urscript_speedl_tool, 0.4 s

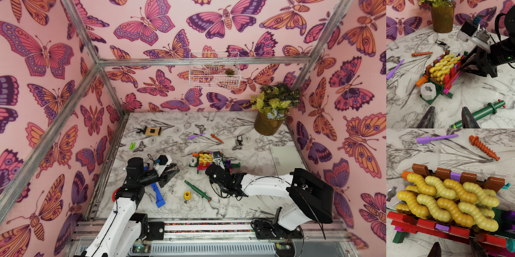R 100 806 391, -15 63 76, 98 0 19, 29. L -92 705 340, 83 28 47, 50 -2 -87, 32. Camera 885, -1 78 63, 100 2 0

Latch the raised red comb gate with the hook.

speedl(in_tool([-0.011, 0.013, -0.055, 0.15, -0.25, -0.51]), a=5) # right
rq_move(175) # right
speedl(in_tool([0.000, 0.000, 0.000, 0.00, 0.00, 0.00]), a=5) # left
rq_move(172) # left
